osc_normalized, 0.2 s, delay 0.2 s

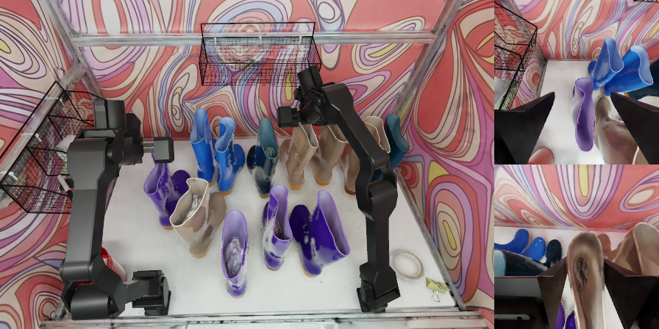R 484 -137 267, 58 9 -81, 9 -99 -4, 40. L 287 312 348, 71 1 -71, 2 -100 0, 86. Camera -208 43 874, 64 0 -77, -1 -100 -1

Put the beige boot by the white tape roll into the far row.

[0.002, -0.003, -0.006, 0.006, -0.011, -0.002, -0.60, 0.000, 0.000, 0.000, 0.000, 0.000, 0.000, -0.99]
